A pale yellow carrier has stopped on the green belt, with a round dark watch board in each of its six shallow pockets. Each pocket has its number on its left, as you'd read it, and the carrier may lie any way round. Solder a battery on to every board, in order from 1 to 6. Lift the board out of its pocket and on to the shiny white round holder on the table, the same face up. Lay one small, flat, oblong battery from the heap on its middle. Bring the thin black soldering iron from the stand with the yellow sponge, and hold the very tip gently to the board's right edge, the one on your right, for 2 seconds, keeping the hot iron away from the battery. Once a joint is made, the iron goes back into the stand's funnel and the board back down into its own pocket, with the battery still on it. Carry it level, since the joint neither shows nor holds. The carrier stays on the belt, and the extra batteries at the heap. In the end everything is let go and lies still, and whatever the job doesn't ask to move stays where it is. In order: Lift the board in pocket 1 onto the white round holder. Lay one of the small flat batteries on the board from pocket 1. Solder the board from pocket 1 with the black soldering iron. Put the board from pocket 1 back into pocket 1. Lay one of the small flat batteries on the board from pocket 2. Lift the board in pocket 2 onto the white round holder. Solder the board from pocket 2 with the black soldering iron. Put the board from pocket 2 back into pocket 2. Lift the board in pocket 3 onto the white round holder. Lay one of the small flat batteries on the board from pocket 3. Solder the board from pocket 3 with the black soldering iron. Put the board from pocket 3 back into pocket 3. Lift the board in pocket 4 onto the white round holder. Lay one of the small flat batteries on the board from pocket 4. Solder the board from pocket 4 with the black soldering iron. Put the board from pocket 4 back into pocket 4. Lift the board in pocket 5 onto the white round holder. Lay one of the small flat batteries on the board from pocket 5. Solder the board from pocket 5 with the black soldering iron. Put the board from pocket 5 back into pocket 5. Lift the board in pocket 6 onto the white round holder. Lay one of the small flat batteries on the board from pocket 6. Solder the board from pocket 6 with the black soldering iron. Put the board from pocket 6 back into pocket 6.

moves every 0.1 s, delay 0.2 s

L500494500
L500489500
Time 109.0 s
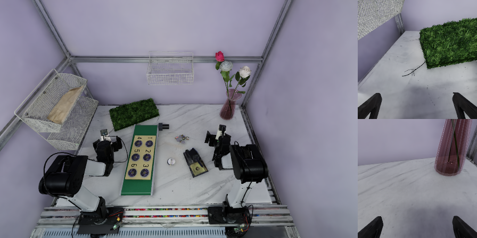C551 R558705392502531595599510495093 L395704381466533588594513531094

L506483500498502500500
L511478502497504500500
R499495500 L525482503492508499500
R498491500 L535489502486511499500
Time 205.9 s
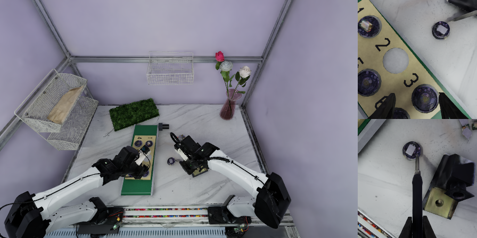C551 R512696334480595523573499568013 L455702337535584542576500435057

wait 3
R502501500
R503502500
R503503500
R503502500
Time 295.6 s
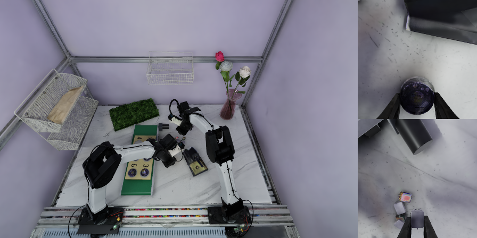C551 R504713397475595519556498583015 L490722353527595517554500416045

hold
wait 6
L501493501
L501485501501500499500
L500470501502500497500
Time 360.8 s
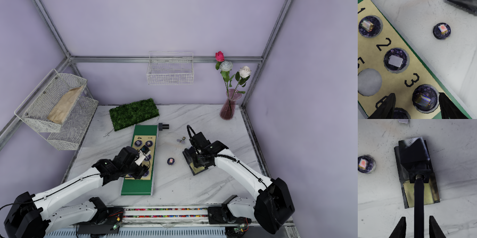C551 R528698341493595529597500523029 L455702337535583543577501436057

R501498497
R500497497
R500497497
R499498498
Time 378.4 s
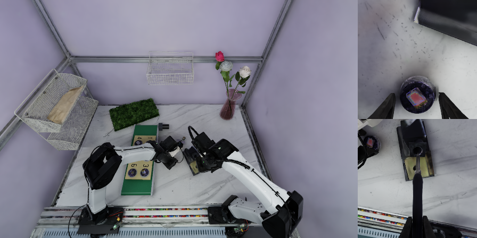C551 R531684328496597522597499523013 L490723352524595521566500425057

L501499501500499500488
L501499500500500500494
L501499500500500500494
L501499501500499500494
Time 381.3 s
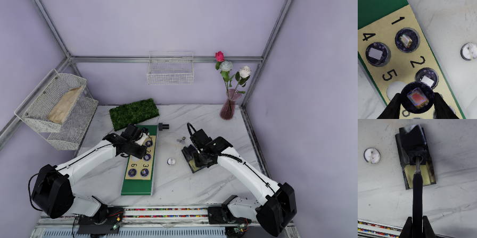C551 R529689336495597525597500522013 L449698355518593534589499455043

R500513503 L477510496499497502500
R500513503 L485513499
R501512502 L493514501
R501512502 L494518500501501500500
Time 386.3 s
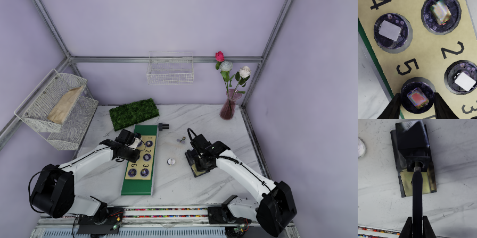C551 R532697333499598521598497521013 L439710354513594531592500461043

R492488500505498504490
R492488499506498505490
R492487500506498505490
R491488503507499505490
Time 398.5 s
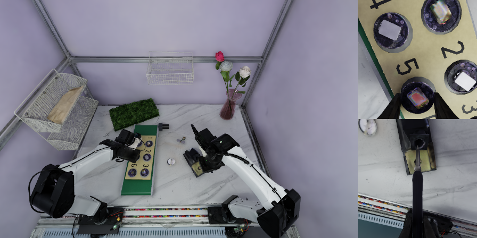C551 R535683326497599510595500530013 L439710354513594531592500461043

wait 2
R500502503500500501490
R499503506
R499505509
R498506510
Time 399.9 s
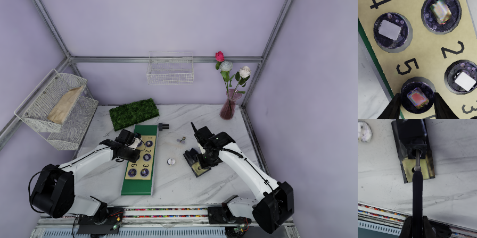C551 R534688332498600510595499531013 L439710354513594531592500461043

R496505507
R496504507
R496505507500500501490
R495505507
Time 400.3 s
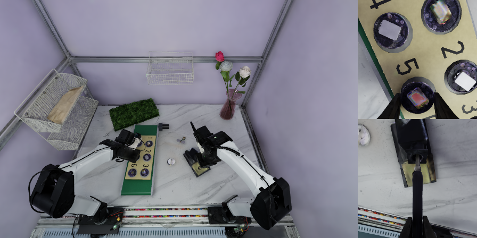C551 R534690334498600509595499531013 L439710354513594531592500461043

R496505507500501500490
R497505506
R498503504
R498502503
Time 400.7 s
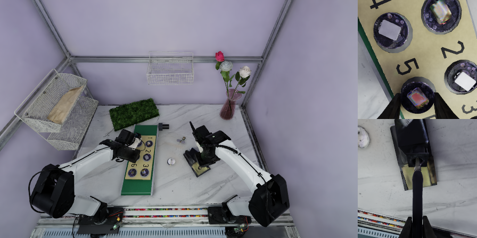C551 R533692335498600509595499531013 L439710354513594531592500461043

R499501502
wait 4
R498501503
R498502504
R497504506
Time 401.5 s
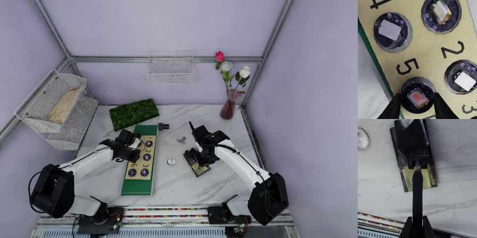C551 R533693336498600509595499531013 L439710354513594531592500461043

R498505506
R498505507
R498505506
R498505506
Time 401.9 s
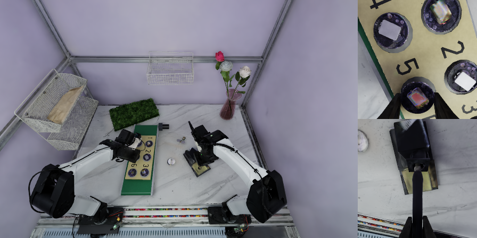C551 R532694338498600509595499530013 L439710354513594531592500461043

R498505505
R499503503
R499501502
hold
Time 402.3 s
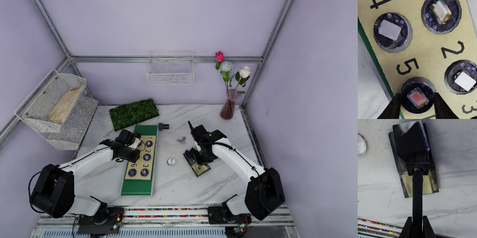C551 R532696339498600509595499530013 L439710354513594531592500461043

hold
R500500501499500500529 L499502499499500501500
R500500501499500500529 L499504499
R500499500500500500523 L499505499497500501500
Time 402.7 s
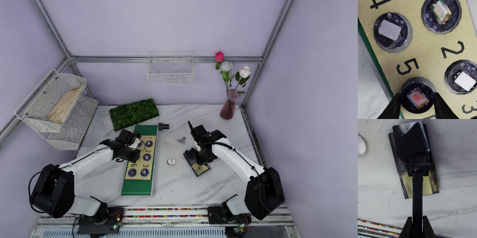C551 R531696339498600509595499530015 L439710354513594531592500461043

L500506498497500501500
R499498499 L500504498
R500498499
R500491499 L500499500500500500515
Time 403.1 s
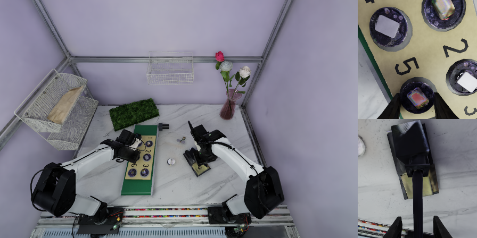C551 R532697340498600509596499529040 L439711354512595529592500461043

R500484500 L500499500500500500515
R499469500502499501500 L500499500500500500511
R499458501502498502500
R501463498
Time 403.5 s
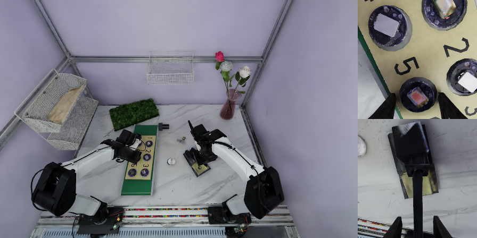C551 R531695340498600509596499529040 L439712354512595529592500461056

R499468501500494500500
R496474503498491500500
R488488515499485501500 L501489502502500499500
R482502525499480501500 L501479503504500499500
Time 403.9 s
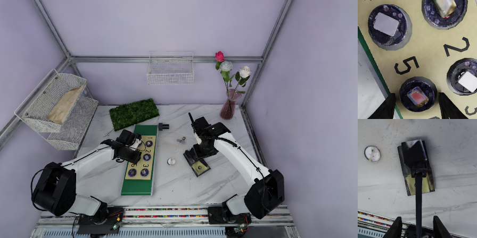C551 R530683343496599514595500532040 L439712353512595528592500461057

R486510518498484500500 L501479503504500498500
R482514523500482502500 L502468503506500497500
R479513528503481504500 L502462499506501497500
R479511528504482505500 L501463498506501498500
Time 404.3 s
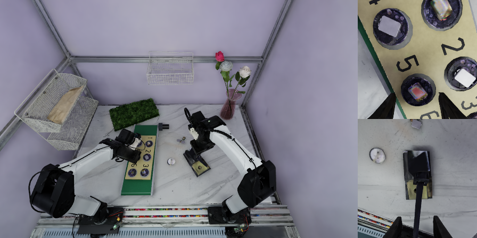C551 R527683349495599511589499546040 L439709353512595529592500461057

R477513532504480506486 L501471489505503498500
R475514535504479506486 L501483478502504499500
R476511532504481506492 L501492476500504500500
R475514533504480506500 L502500466500507500500
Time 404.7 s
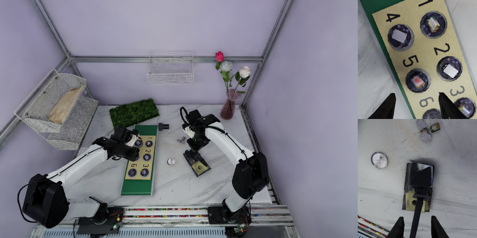C551 R522688356492599512580500560031 L438699353514593535592500461057

R474515533504478506500 L501506459499508501500
R476513531504481506500 L500506461499507501500
R476516532504480506500 L501504466500507500500
R475518531503479506500 L500506471500506500500
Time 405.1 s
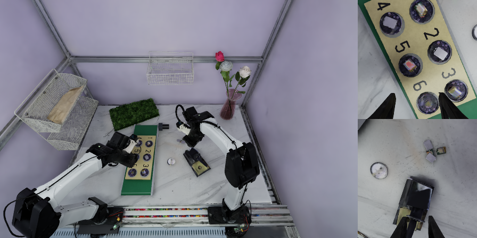C551 R516694366486598512568500574027 L439697343517592535590500455057

R476516529503480505500 L500508474499505500500
R476520530503480505500 L500514481498504501500
R476522530503479506500 L501519488498502501500
R477520528503481506500 L501522491497502502500
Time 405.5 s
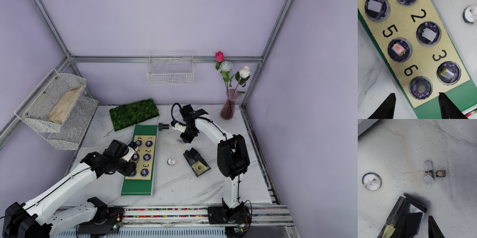C551 R511700375482598511553500585027 L439698335519592534587500450057

R478523527502481506500 L502520496
R479522523501482505500 L503515501500500500500
R480520521501484505500 L503513502500500500500
R485520514500488504500 L503510502
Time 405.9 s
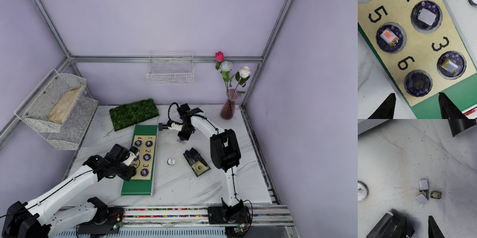C551 R505707384478597510538499593027 L438704331517594529586500448057

R490519507499491504500 L503507502
R492518504499494504500 L503505502500500500500
R493516504499495504500 L503505502
R493516503499497503500 L503504502
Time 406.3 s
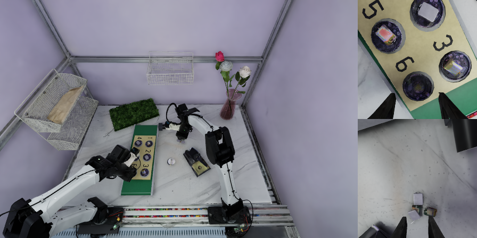C551 R502713388476597508528499596027 L438707331517594528586500448057

R494515500498497503500 L503502502
R495515498497498502500 L503501502
R496517497497498502500 L503501502
R496519496496499502500 L503501502
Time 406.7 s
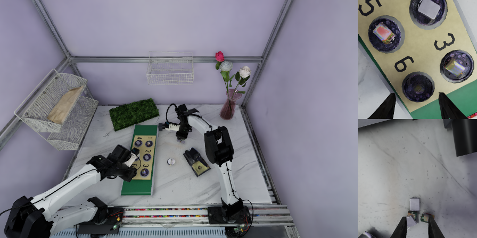C551 R502715390475596510525497597027 L438707331516595527586500448057

R497519495496499502500 L503501502
R497517494495499502500 L502501501
R497515493495499502500
R497513494496499502500
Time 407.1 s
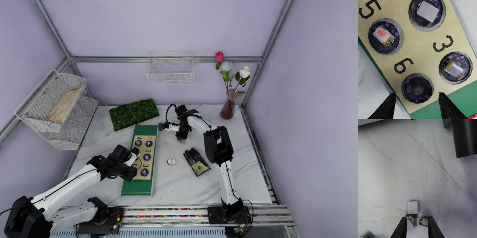C551 R501716391474596510525496597027 L439707331517595528586500448057

R497512494496499502500
R498512494496499502500
R498511494496499501500
R499507496497499501500
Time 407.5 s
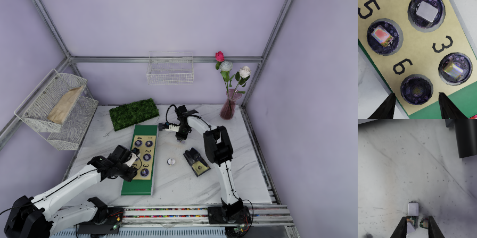C551 R501718390474596509525497597027 L439708331517594528586500448057

R499503498
hold
hold
hold
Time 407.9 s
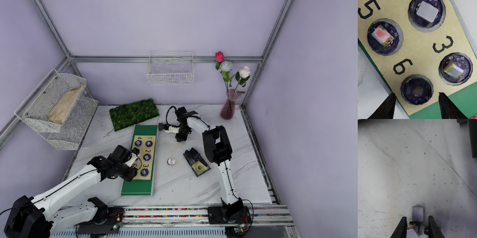C551 R500720389472596506524501597027 L439708331517594528586500449057

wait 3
R501501499 L500503500
R500504499 L499505500
R500507499 L499508501
R499508501 L500508502
R498507502 L500507503
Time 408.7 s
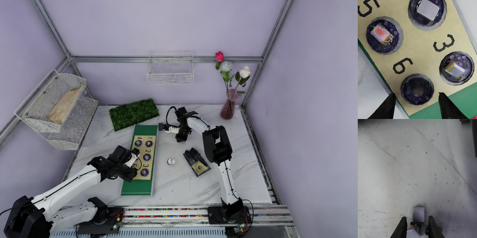C551 R501721388473596505524501597027 L438709331517595528586500449057

R498507502 L501506504
R498508501 L500507504
R498507501 L501505504
R498505501 L500504503
